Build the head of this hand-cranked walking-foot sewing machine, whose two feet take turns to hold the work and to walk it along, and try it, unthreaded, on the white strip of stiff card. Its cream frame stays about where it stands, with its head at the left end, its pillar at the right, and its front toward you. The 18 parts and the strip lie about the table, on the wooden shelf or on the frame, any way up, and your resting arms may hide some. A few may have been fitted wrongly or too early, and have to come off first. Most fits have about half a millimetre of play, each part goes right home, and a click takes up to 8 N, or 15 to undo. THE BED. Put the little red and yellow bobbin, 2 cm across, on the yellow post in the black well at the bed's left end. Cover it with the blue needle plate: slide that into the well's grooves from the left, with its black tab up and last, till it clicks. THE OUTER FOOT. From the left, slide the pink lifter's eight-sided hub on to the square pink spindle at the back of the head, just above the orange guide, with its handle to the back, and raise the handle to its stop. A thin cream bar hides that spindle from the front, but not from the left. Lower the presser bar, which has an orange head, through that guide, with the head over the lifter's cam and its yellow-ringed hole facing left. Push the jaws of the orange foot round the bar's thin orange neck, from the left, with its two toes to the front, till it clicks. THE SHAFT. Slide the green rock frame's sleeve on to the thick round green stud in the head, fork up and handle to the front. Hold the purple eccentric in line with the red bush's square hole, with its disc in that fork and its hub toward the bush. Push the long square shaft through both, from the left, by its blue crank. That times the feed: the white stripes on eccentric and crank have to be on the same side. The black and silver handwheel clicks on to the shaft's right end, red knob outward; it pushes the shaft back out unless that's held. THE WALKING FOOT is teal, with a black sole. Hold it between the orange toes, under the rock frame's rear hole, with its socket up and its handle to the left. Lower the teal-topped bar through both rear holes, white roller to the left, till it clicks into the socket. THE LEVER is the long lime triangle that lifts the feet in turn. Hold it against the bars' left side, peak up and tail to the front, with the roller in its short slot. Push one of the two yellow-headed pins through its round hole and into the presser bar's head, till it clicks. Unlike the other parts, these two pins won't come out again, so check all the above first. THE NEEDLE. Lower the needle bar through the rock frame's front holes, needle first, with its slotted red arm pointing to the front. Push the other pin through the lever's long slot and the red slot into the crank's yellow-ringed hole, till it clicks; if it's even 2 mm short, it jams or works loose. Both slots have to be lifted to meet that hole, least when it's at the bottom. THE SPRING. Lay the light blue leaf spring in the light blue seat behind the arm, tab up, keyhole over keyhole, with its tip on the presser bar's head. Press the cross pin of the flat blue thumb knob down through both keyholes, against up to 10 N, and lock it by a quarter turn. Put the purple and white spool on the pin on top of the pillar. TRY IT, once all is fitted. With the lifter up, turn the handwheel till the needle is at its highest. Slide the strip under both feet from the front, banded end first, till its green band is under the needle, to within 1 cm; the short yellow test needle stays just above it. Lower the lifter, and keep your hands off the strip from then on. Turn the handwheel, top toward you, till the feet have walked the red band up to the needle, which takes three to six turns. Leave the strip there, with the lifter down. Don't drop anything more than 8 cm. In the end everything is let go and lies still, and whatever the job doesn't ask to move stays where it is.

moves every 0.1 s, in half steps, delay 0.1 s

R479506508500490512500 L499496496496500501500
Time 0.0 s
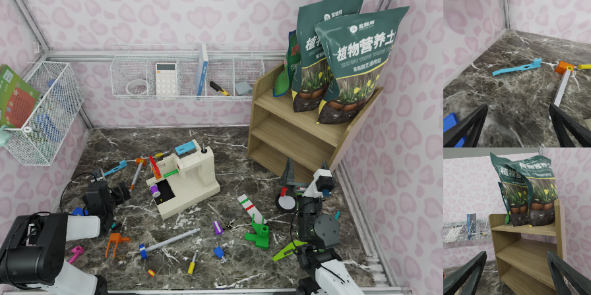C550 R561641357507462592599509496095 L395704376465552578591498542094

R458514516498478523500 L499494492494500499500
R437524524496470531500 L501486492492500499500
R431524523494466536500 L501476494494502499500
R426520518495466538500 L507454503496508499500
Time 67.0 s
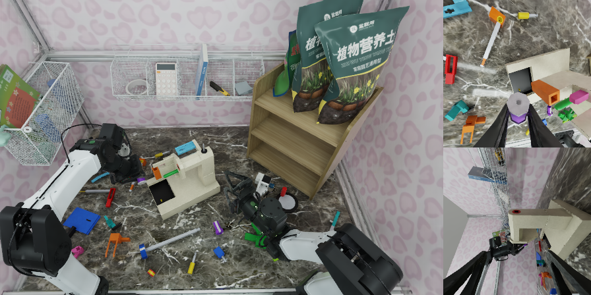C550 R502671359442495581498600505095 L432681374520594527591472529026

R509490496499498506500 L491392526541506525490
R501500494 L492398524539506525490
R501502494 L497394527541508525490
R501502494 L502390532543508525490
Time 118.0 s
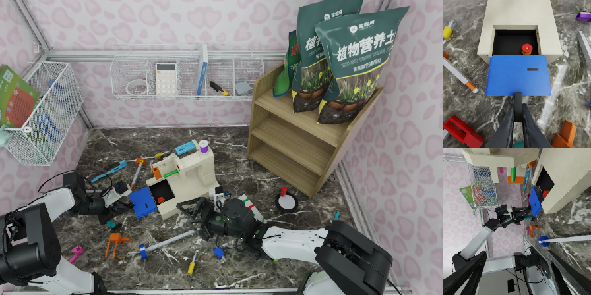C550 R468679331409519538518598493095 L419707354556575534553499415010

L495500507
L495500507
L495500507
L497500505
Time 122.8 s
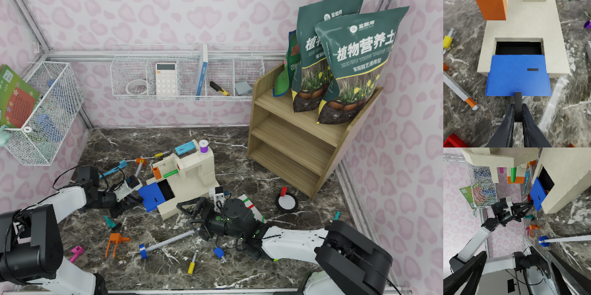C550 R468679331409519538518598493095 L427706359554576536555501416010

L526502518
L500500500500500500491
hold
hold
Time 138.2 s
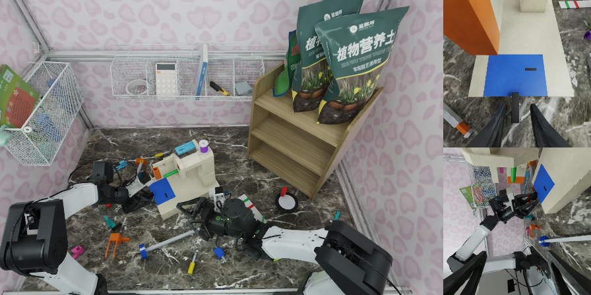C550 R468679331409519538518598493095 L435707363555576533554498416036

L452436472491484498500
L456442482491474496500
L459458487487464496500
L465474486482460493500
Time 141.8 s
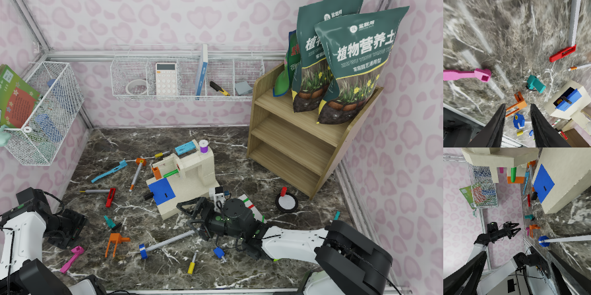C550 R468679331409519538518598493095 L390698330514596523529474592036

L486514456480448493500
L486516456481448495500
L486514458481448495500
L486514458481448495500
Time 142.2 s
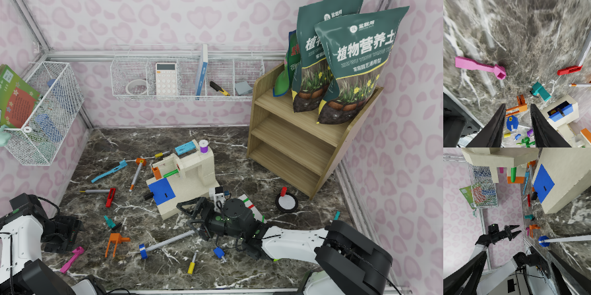C550 R468679331409519538518598493095 L386700325512597520504479598036

L486514458481448495500
L486516458481448497500
L486518458481446497500
L486518458481446497500
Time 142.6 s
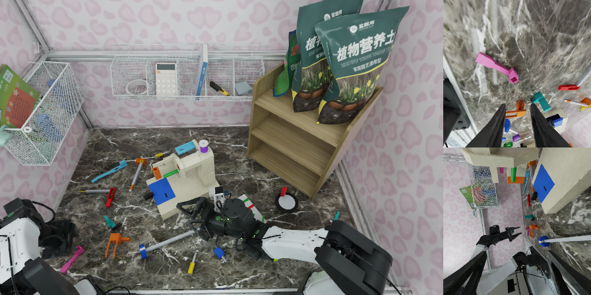C550 R468679331409519538518598493095 L382701321509598517478486597036

L485516460481446497500
L485516460481446497500
L485518462481446497500
L483518462482446499500
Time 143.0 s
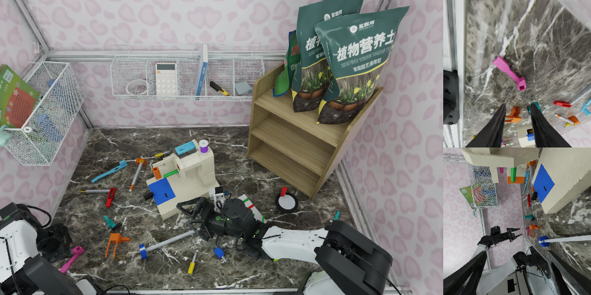C550 R468679331409519538518598493095 L379702316507599513454492588036

L483518462482446499500
L481518465482446501500
L482516467482448501500
L487514472486460503500
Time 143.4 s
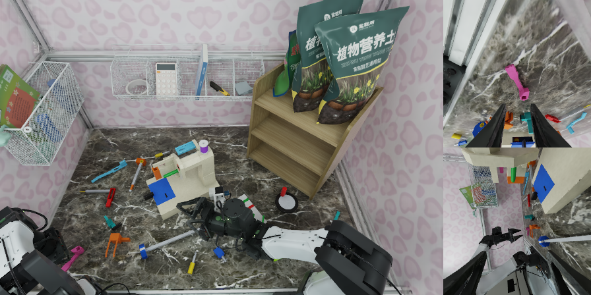C550 R468679331409519538518598493095 L375704312505600508433498574036

L487512474488464502500
L487510476488468502500
L487512476488466502500
L492510479488474502500
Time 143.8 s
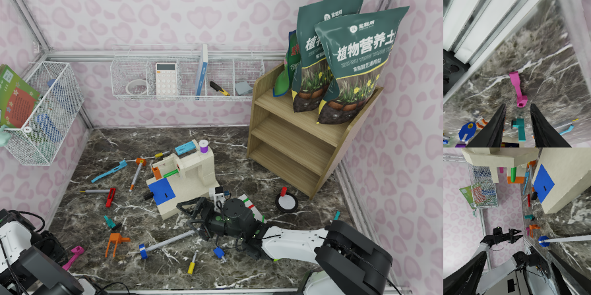C550 R468679331409519538518598493095 L373705309504600505422500562036

L490508479490474502500
L490508477488474502500
L490508479490476502500
L495506483490484502500
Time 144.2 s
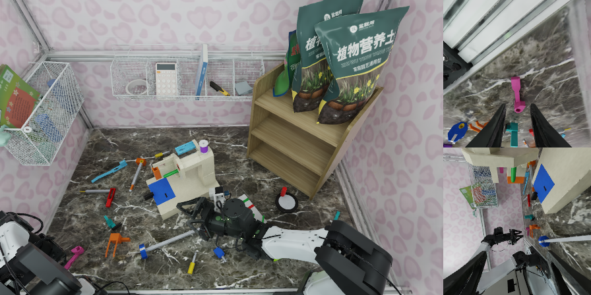C550 R468679331409519538518598493095 L372706307504600502414502550036

L497504486492490501500
L500502488494494501500
L500502490494496503500
L500500490494496503500
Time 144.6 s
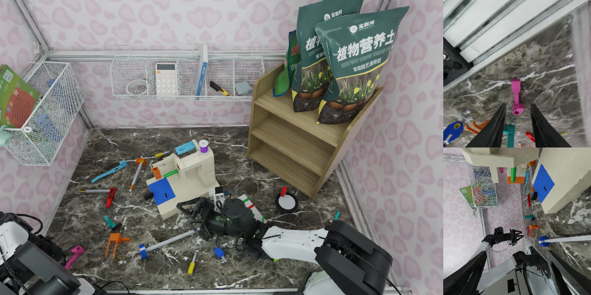C550 R468679331409519538518598493095 L371707306504600501411503546036

L500500490494498503500
L502500489
L503500493
L505500495
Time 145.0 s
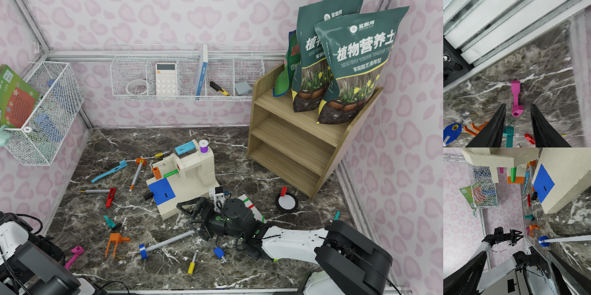C550 R468679331409519538518598493095 L371707306502600500411502545036

L505502495
L506502497
L506502497
hold
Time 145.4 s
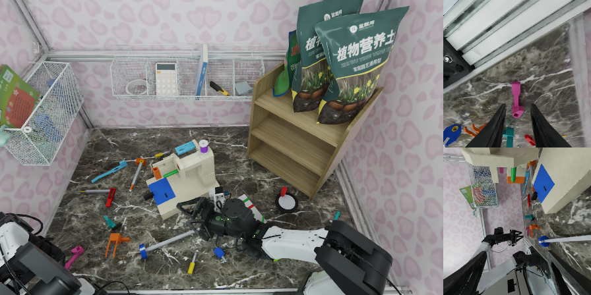C550 R468679331409519538518598493095 L371707305502600499410502544036

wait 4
L498516509
L495532515502500502500
L492530514
L491532516
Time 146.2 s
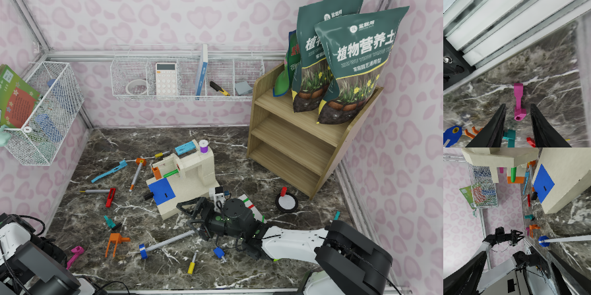C550 R468679331409519538518598493095 L372709305503600498411504545036

L487530517505500505500
L488532514
L490526514
L490520512503498504500
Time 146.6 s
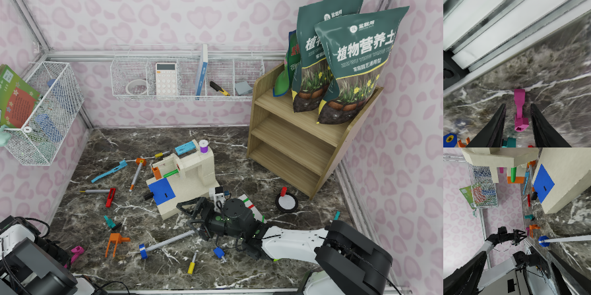C550 R468679331409519538518598493095 L372714305503600498411504545036

L494516509502498502500
L497518505500498500500
L498520502
L498520502500500498500
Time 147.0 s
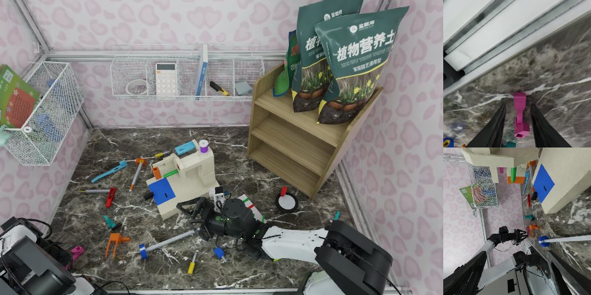C550 R468679331409519538518598493095 L373716305504600498411504545036

L497514505
L493510507
L493506507
L493506507
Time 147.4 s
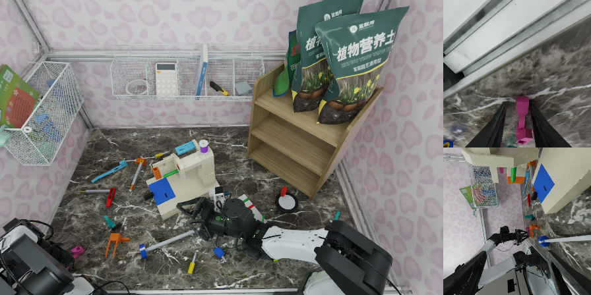C550 R468679331409519538518598493095 L373718305505600497411505545036

L495506505
L495506505
L497504505
L497502505
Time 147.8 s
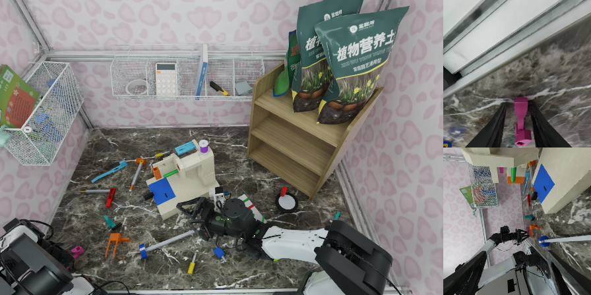C550 R468679331409519538518598493095 L373718305504600497411505545036

hold
hold
hold
L500500502500500500463
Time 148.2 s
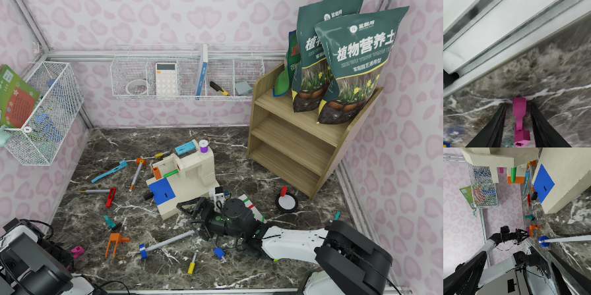C550 R468679331409519538518598493095 L372718305504600498411505545036

L500500502500500500463
L502500500500500500483
L502500500500500500483
L502500500500500500483
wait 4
R496506513511508492500 L509484496497498496490
R493512526523514482500 L517468493497500492490
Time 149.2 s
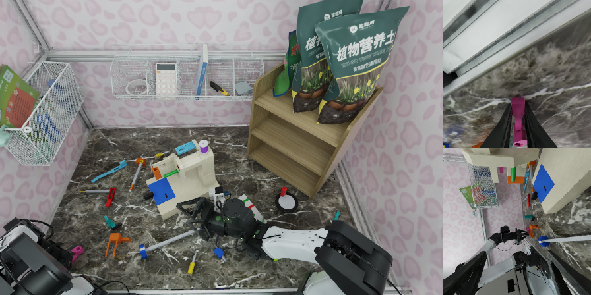C550 R468679331409519538518598494095 L372718305504600498411504545017

R485514531532518474500 L513448514507502495490
R480514536535520469500 L500428543522504500490
R485510531528516477500 L494438546523504502490
R487512529530514474500 L497456560531508502490
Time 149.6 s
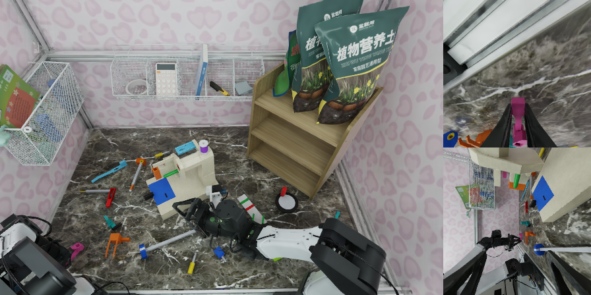C550 R466681334414522545527596505095 L373713308504600501412503546017

R485514529531514470500 L501472573537512501490
R486510521524512475500 L499478563531510502490
R484506521527512473500 L496476578537514503490
R486510523531512468500 L498474590543518504490
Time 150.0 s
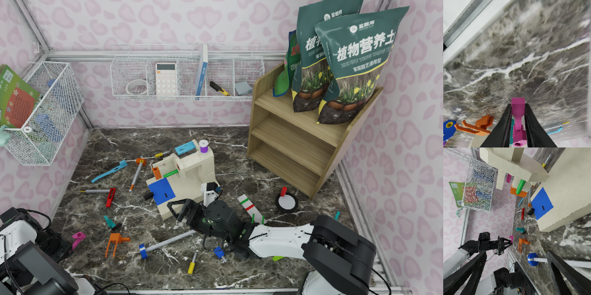C550 R463682338419525552538591516095 L374710315505599513414498551017

R482512522534514463500 L507468604551522503490
R482512522536514461500 L514466609555526502490
R483512519535514459500 L524462607555528502490
R486512521537514459500 L530458606555530500490
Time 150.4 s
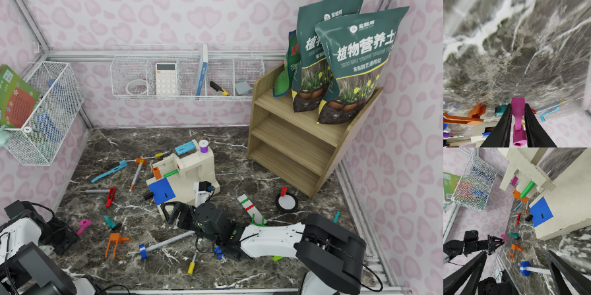C550 R460683340424527560551581528095 L377708328509595531419489558017

R495510517526512467500 L519462580543522502490
R497510515526512467500 L521458580543522502490
R494508513528512464500 L527456580545524502490
R492506512521508472500 L523460569539522501490
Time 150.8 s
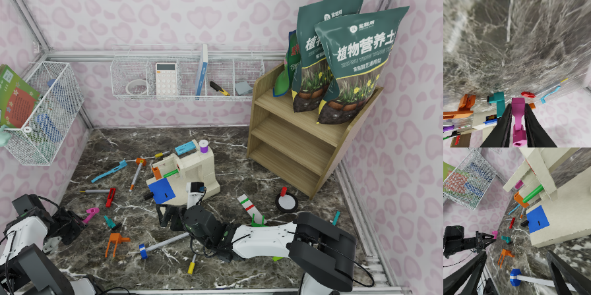C550 R458684342431529567564568536095 L382706339515588546426479564017

R492506510522508467500 L526454573543524500490
R496506509526510463500 L533448577547526500490
R495504507521510470500 L526456564539522501490
R495506505522510467500 L531452568543524500490
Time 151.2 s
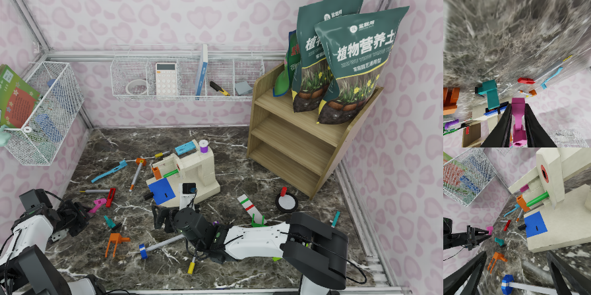C550 R456684343436529571573554542095 L387702348522580557433470568017

R495506507526510463500 L536446573547526500490
R491504504529512458500 L547440581553532498490
R490502500530510454500 L552436582555534498490
R494500499530512452500 L547432581557534498490
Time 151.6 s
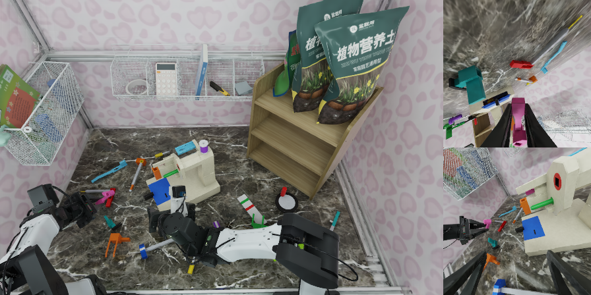C550 R454684342443529576580538546095 L394698356531569565442459570017

R498498500532514451500 L549430578559534499490
R500498498531514449500 L546428575561534501490
R499498496531514449500 L548424571563536501490
R499496494529514450500 L545422567565536500490
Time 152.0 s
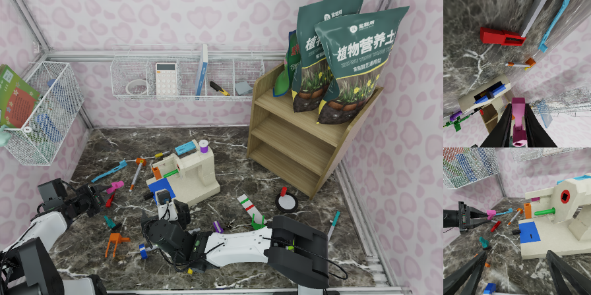C550 R452682342450528582586517548095 L401694365542556571451448570017

R501494492529514450500 L545420565565536502490
R494492487526510455500 L545422559565538502490
R487492482525508459500 L545422555565538502490
R492496489517506470500 L544424549565540502490
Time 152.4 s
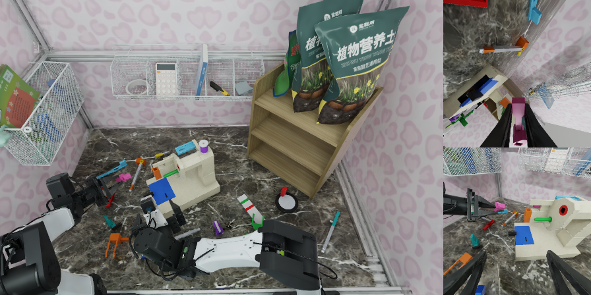C550 R449679339458525587589490545095 L409689375556537574461433563017

R501502496510506478500 L545426545564540503490
R509506504505506485500 L544426541564542503490
R507506505504506489500 L542424541562542505490
R505504505503506493500 L537426538560542505490
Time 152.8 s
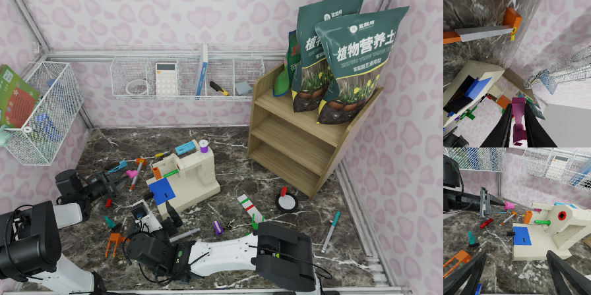C550 R448679338460524589587480544095 L417687381569522569468424557017

R503502504501506496500 L536432532556542506490
R503504504 L533444526550538505490
R502504502 L532454521544536506490
R502504500 L530460519538530507490
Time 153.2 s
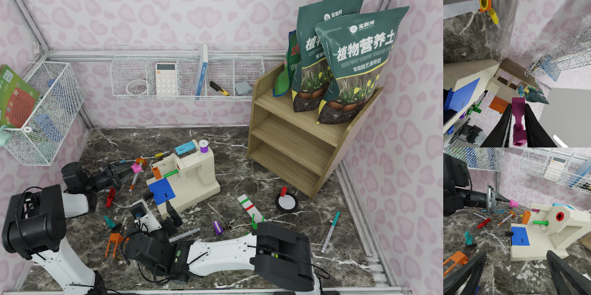C550 R449679339463524590588478543095 L422683387580511559476416549017

L526462518536526506490
L528470519532518506490
L530476521527512505490
L532480519523508506490
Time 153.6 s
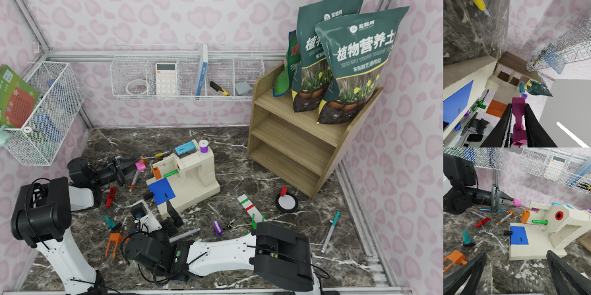C550 R449679339464524590588477542095 L427683390586507550481413544018

L528478517521504504490
L518478519521500504490
L512478520519498505490
L510480519519498505490
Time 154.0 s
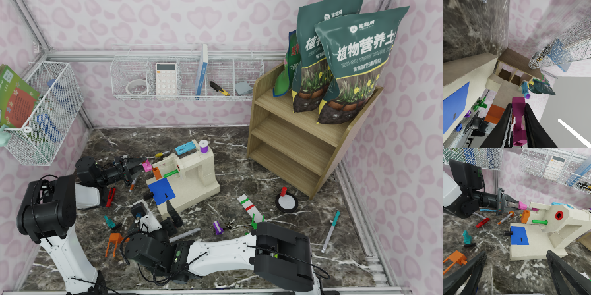C550 R449679339464524590588477542095 L433683390588506547482412544018

L511480516519500505490
L511482516519500503490
L511482516519500503490
L505478515519500505490
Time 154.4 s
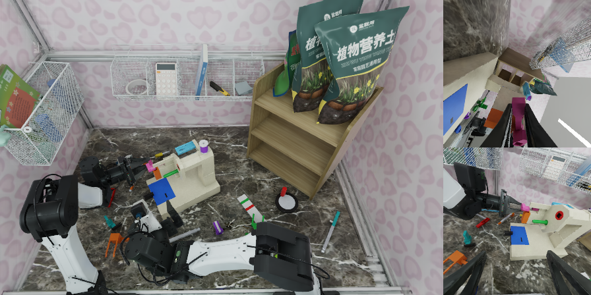C550 R449679339463524590588477542095 L435684391588506547483412544018

L503478514517500505490
L500478512517500505490
L498480513517500503490
L498480511517500505490
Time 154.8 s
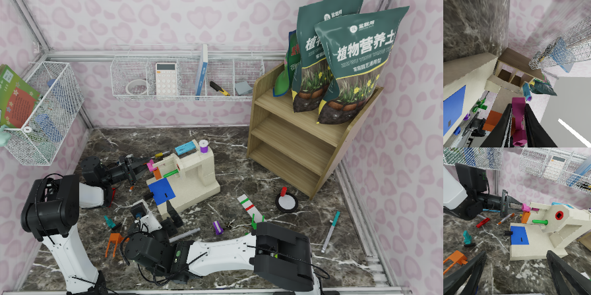C550 R449679339463524590588477542095 L436684391588506547482412544018

L498480511517500505490
L500480510517500503490
L499484506513500502490
L499490504509500502490
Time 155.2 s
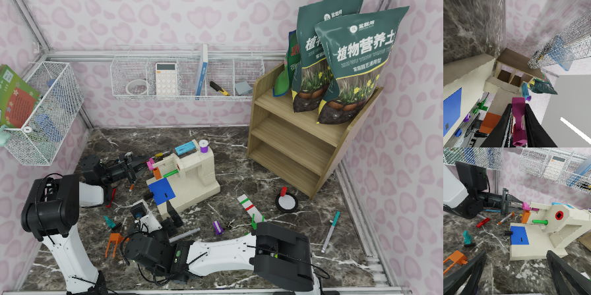C550 R449679339463524590588477542095 L436682392588505547484410540017

hold
hold
hold
hold
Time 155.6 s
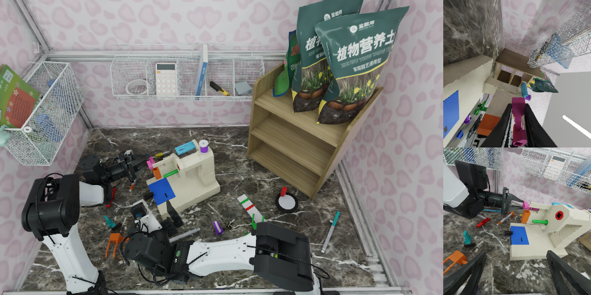C550 R449679339463524590588477542095 L436681393588504547484408537017

hold
L506504499500500498490
L510506500
L512506498
L510506498
L504504499
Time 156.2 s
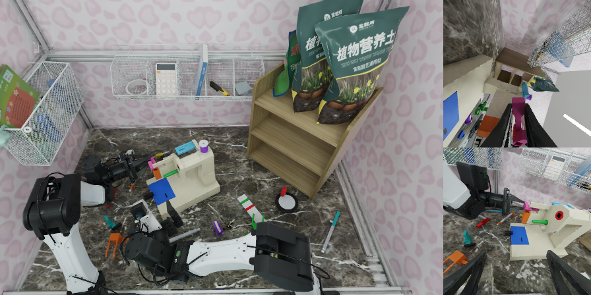C550 R449679339463524590588477542095 L437681393588504546485408536017

L502506498
L500506498
L502506498495500497490
L502506498
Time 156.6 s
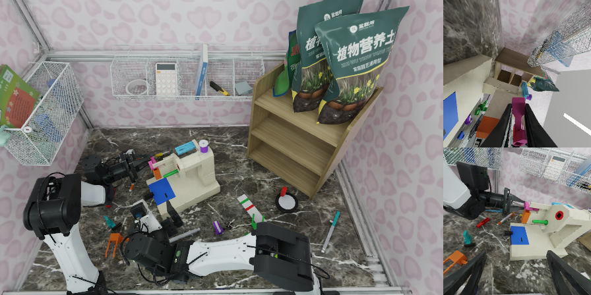C550 R449679339463524590588477542095 L437681393588503547485408535018

L502506498
L502504498
L502504498
L500504498
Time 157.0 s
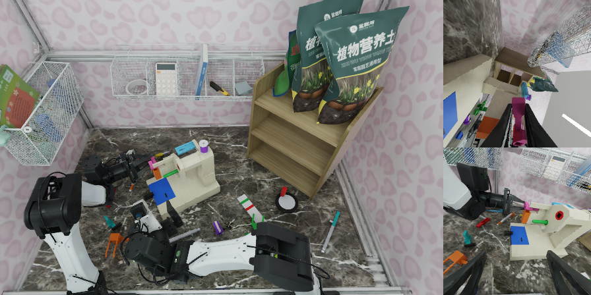C550 R449679339463524590588477542095 L437681393588503547484408536018

L500504498
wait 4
L502500502
L505500503
L507500505
L509500506
